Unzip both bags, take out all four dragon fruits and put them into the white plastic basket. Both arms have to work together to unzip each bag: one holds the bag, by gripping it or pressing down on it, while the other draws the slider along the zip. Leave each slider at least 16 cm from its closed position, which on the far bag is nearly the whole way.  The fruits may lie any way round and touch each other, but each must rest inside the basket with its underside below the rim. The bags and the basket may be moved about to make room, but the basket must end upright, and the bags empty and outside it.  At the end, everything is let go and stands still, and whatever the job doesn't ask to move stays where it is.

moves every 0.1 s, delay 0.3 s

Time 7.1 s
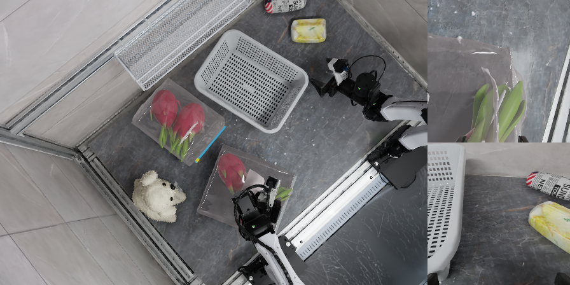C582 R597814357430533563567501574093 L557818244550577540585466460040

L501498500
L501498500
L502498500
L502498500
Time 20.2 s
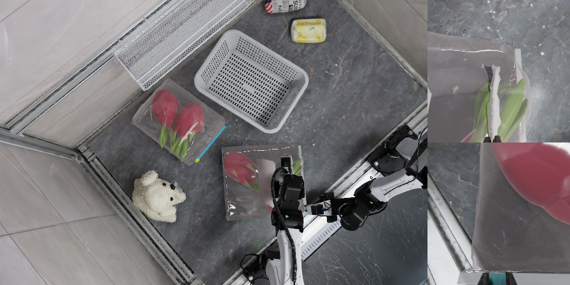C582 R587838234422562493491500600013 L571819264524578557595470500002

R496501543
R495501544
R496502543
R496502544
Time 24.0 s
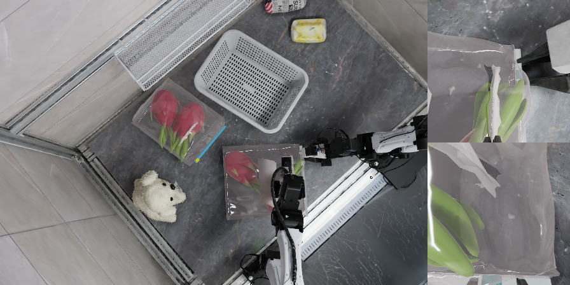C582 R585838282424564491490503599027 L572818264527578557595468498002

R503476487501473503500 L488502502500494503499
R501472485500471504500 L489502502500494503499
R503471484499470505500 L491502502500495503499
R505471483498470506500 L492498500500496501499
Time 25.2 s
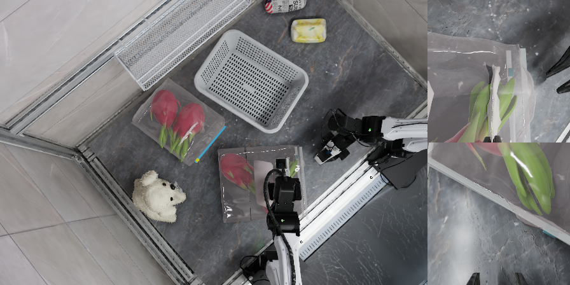C582 R597830276448569450438511578028 L567812262530577557593463501002

R492484497500492507500 L494463485501510484499
R492483496499492507500 L490462487501511481499
R492483496499492507500 L491466488501512479499
R492484497499493507500 L494473489501511480499
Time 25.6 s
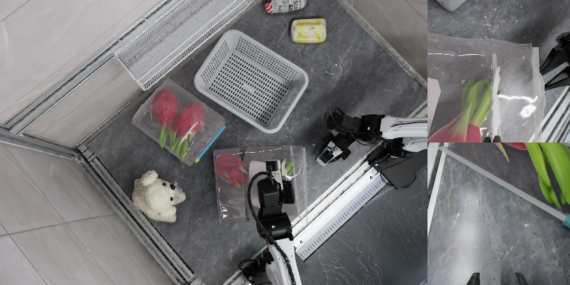C582 R598829275452569445433511573028 L561802260539572557588453499002

R492484497500493507500 L497476489502510481499
R492485497500493507500 L500477490503509481499
R492485497500493507500 L499477494504507481499
R492485498499494507500 L501480495504506484499
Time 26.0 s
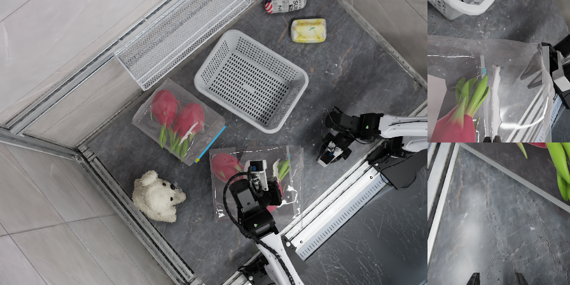C582 R599828274456568442429512569028 L553793258552565555580440496002

R492485498499495506500 L501482496504505486499
R491486498499495506500 L501482496504504487499
R491486498500495507500 L501483497504503487499
R491486498500495507500 L500483498504502487499
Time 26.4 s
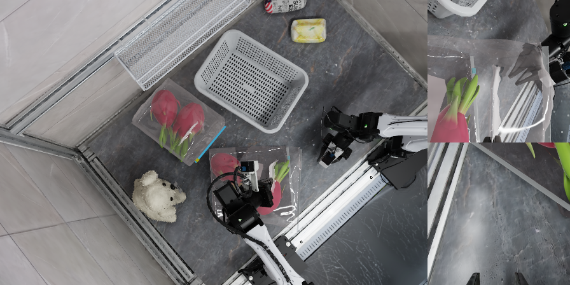C582 R600827273459568440425513565028 L549790257562558553571430493002

R492486498500495507500 L500484499504501487499
R491486498499496507500 L499483499504501487499
R491486499499496507500 L500485500504501489499
R490487499499497506500 L502486500503500491499
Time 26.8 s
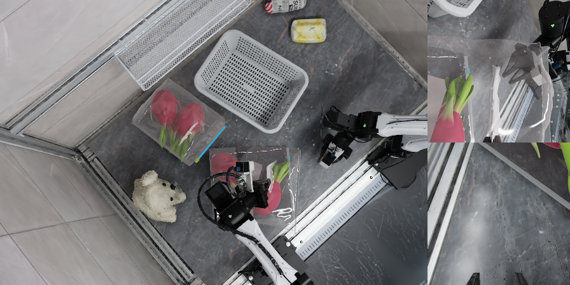C582 R600827273461568438423513563028 L547788257567552553565425491002

R489487500500498507500 L504487500503500493499
R489487500500498507500 L504487500503500494499
R490487500500498507500 L504488500503499494499
R491488500500499506500 L503488501503499494499
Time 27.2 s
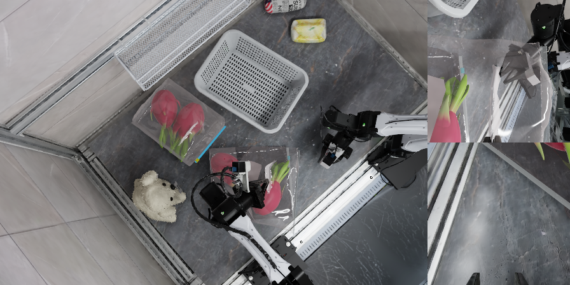C582 R600826272462568437422514561028 L546788257571548552561421490002

R493491500500499505500 L503489501503499495499
R496495500500500504500 L502492502502500496499
R497496500500500503500 L501495502502500498499
R498497500 L500498501
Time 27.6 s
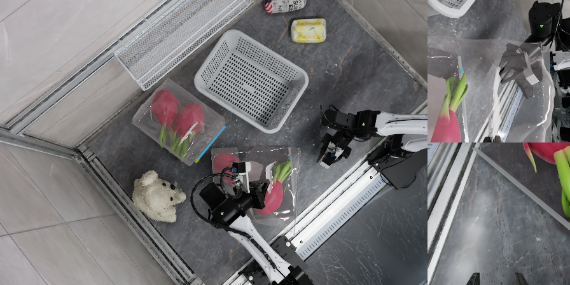C582 R599824272461566436421511560028 L547786256572546553559420490002

hold
hold
hold
hold
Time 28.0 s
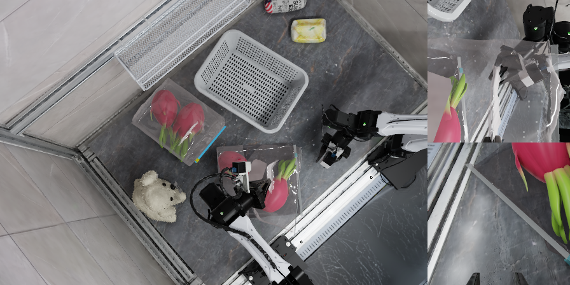C582 R598823272459565436420509560028 L547784257573543553556418488002

R486499501499500500538
R471497502498500502538
R458498501497500503520
R454501499496501503500
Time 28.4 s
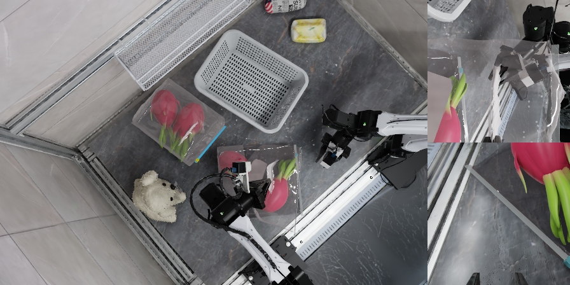C582 R597823272459565436420508560037 L547784257573543553556418488002

R454503496495500502500
R465502496495500502500
R468508491496500501500
R473513485497500500500
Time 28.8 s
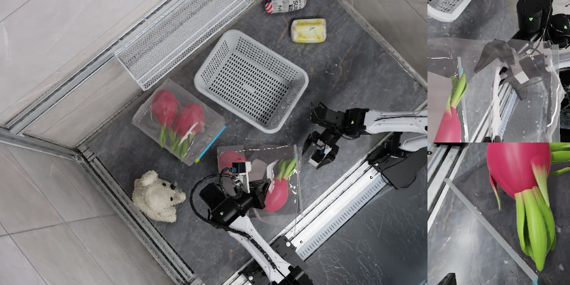C582 R585822273457562435420507560065 L547784257573543554556418488002

R473517482
R478514487
R482512490
R485512491
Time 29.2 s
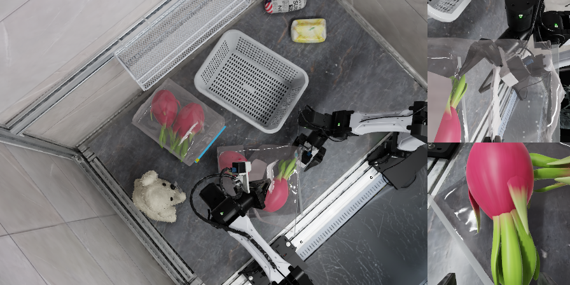C582 R576824271456559432419508559065 L547784257573543554556418488002

R487514490
R489516492
R490514494
R490513496
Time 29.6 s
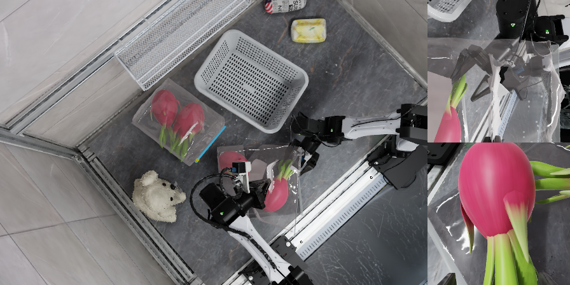C582 R571826266456557431419508558065 L547784257573543554556418488002

R491513496
R491514495
R492513496
R494511497
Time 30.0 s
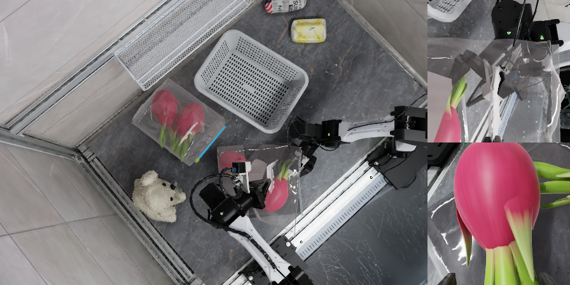C582 R570829264456557431419508558065 L547784257573543554556418488002

R495509500
R496509501
R496509501
R496509501
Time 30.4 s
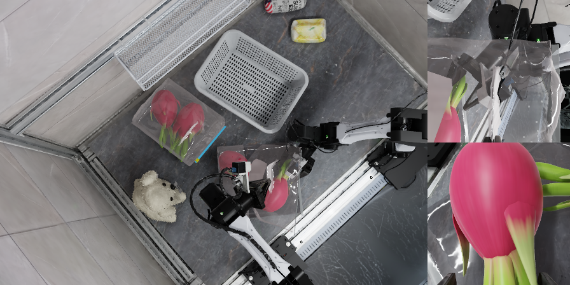C582 R568830262456557431419508558065 L547784257573543554556418488002

R497508500
R499505500
R499502500
hold
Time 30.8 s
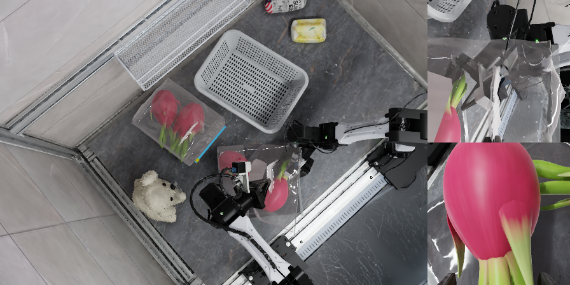C582 R568831262456558432420508559065 L547784257573543554557418488002

hold
hold
hold
R501500500499499500460
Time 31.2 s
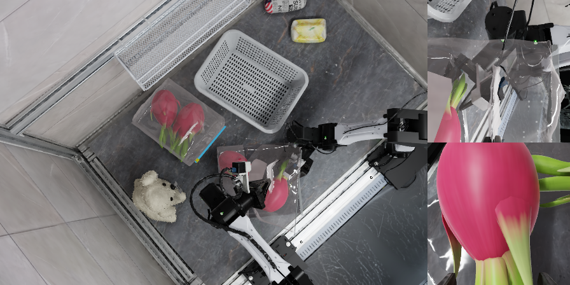C582 R567832263456559433420508560065 L547784257573543554556418488002

R501500500499499500460
R501500500499499500460
R501500500499499500473
R501499500499499500481
R501499500499499500483
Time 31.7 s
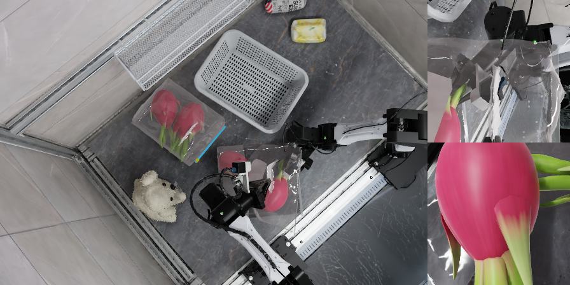C582 R567832263456559433420509560023 L547784257573543554556418488002

R501499500499499500483
R501499499500499500483
hold
hold
hold
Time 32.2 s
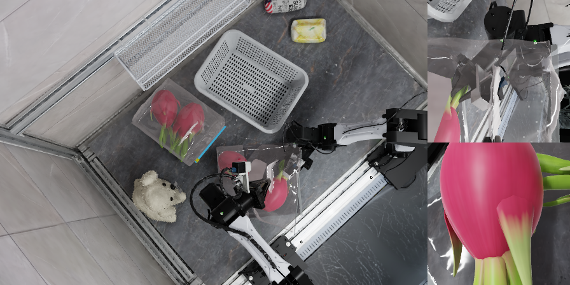C582 R567832262456559432420509559018 L547784257573543554557418488002

hold
hold
hold
R503496504500501500504
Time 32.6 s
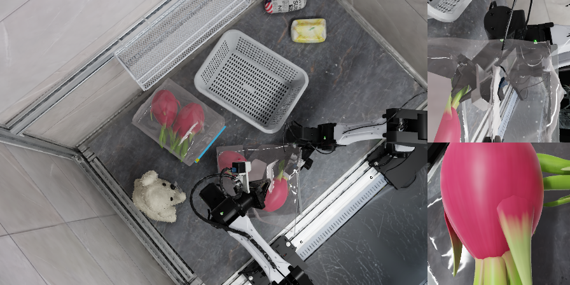C582 R567832262457559432420509559018 L547784257573543554557418488002

R506491508
R515485516501502501500
R523478524501504503500
R521480519501503503500
R523480519501503504500
R526483521501503503500
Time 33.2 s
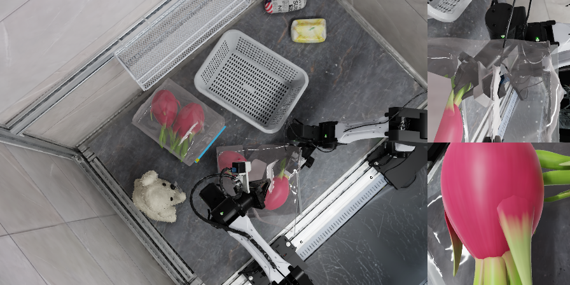C582 R569831265456560433421509560018 L547784257573543554557418488002

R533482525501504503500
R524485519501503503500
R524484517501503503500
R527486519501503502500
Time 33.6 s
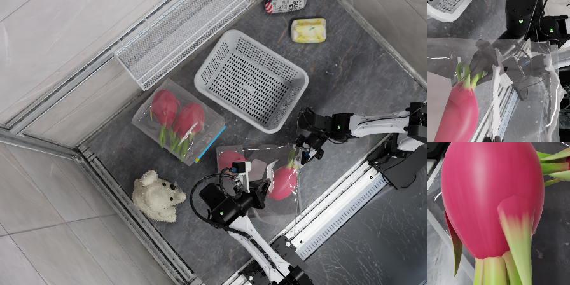C582 R576825273451559436424506564018 L547784257573543554557418488002

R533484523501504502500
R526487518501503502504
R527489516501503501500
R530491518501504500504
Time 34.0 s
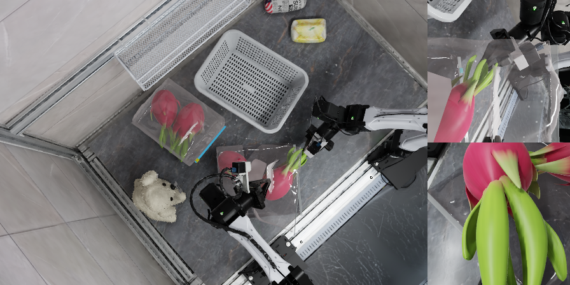C582 R582819281445558440427502569012 L547784257573543554557418488002

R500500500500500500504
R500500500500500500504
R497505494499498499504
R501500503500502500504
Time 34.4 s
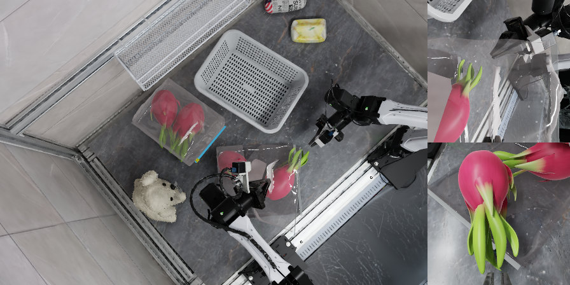C582 R587813289438556445432497573005 L547784257573543554557419488002

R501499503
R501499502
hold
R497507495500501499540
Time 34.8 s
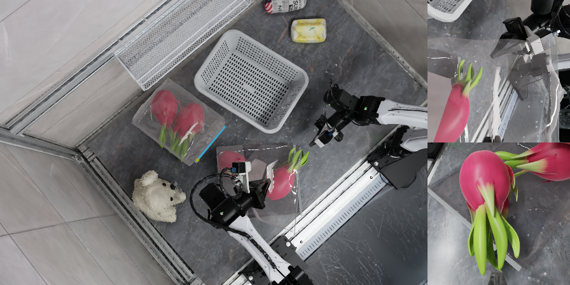C582 R587814288440556443430498571000 L547784257573543554557419488002

R493515488500500498540
R488526481499500496540
R485536476499501494527
R485534482500502494518
R483527487501504497505
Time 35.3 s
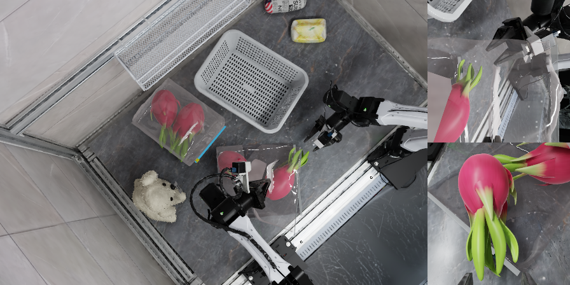C582 R585814286440555442429497571043 L547784257573543554557419488002

R481520491502504500500
R482519490502504500500
R488516494502504499500
R490514495502504499500
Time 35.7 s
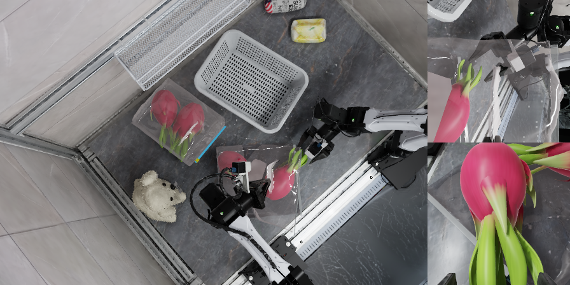C582 R581823279444557440428502569065 L547784257573543554557419488002

R491513496502503499500
R493515495502503499500
R494515496501503498500
R494513497501503499500
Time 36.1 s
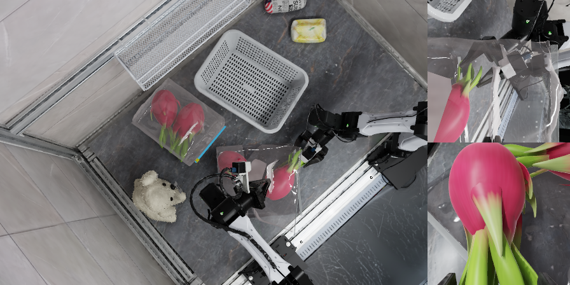C582 R577826276443557441429501570065 L547784257573543554557419488002

R494513496501502499500
R494513495502502498500
R495511496502502498500
R496508499502502499500
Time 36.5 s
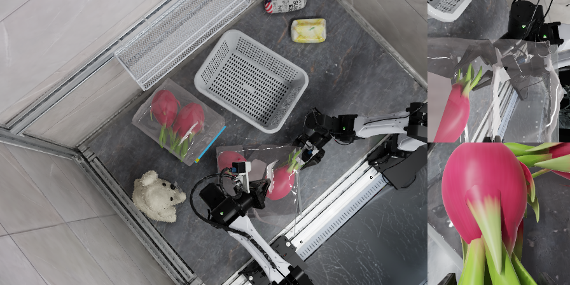C582 R575828274443557441429502570065 L547784257573543554557419488002

R496506501502503500500
R496505502502502500500
R497506502502502499500
R498507501502502499500
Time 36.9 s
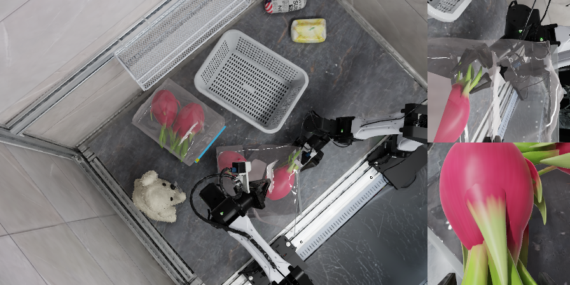C582 R575830273443557441429502570065 L547784257573543554557419488002

R499505501
R499503500
hold
hold
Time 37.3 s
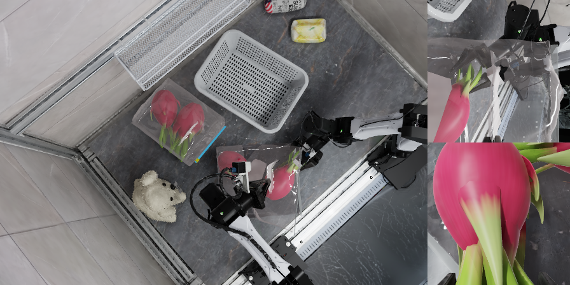C582 R574831273443558442429502571065 L547784257573543554557419488002

R502502500
R502502499
R502502499
R502502499
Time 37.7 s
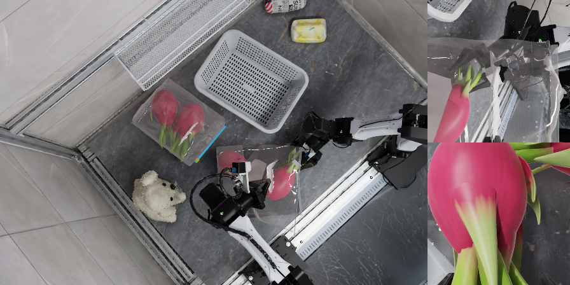C582 R573831273442558443430500572065 L547784257573543554557419488002

R502501500
hold
hold
hold
R501500500500500499460
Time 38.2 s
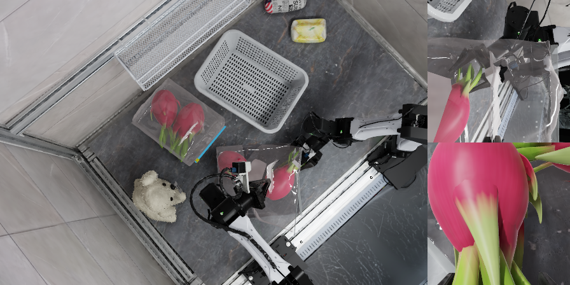C582 R574832273442558443430501572065 L547784257573543554557419488002

R501500500500500499460
R501500500500500499460
R500500500500500500474
R500499500500500500482
R500499500500500500485
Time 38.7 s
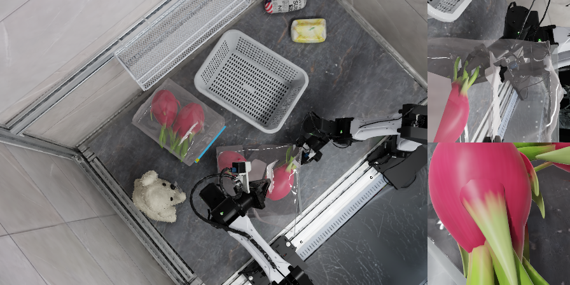C582 R574832273442558443430501572022 L547784257573543554557419488002

R500499500500500500485
R500499500500500500485
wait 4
R503495503499500501504
R506491506
R516484514498503501500
R524477521498505503500
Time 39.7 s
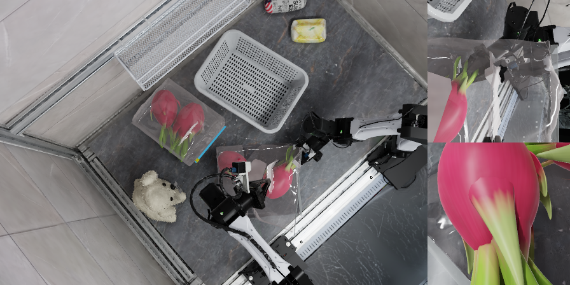C582 R574832273442559443430501572016 L547784257573543554557419488002

R518479516498503504500
R518477516497503506500
R521479517496503506500
R528478521496504505500
